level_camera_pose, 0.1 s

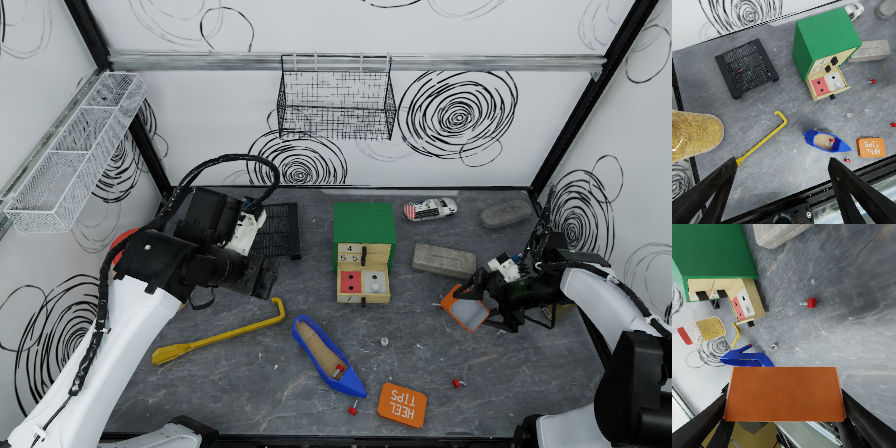R 292 727 388, -63 75 17, 70 65 -30, 88. L -149 574 379, 19 84 51, 94 0 -35, 93. Camera 861, 1 76 64, 100 -1 0
R573682347437575517570565470088 L463644345519584551594500465093

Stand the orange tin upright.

R569685343445583492569539439081
